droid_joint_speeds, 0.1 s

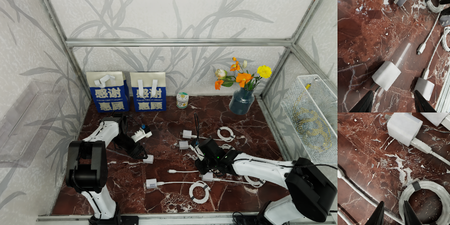R joints 44 88 45 -17 2 6, 257 -65 43, 38 33 -87, 60 -80 -4, 28. L joints 0 101 67 -62 36 48, 287 205 77, -9 -58 -81, -71 -53 46, 57. Camera -111 84 875, 63 -1 -77, 0 -100 1

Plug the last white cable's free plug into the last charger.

[-0.12, 0.27, -0.16, 0.73, -1.05, -1.10, 0.70, 0.21, 0.23, 0.01, -0.14, 0.38, 1.89, 0.39]
